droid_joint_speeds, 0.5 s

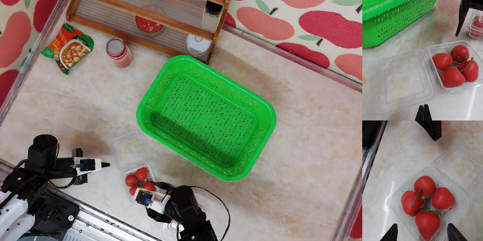R joints 47 92 40 3 -33 -31, 180 28 68, -4 77 -64, 100 3 -2, 56. L joints 4 54 11 -11 51 43, 197 186 67, 41 -75 -51, -86 -51 6, 0. Camera 335 -3 966, 9 4 -100, 43 -90 0

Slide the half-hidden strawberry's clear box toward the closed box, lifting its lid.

[0.00, 0.00, 0.01, -0.01, 0.01, 0.00, 0.41, 0.24, 0.53, 0.07, -0.02, 0.16, 0.58, 1.00]
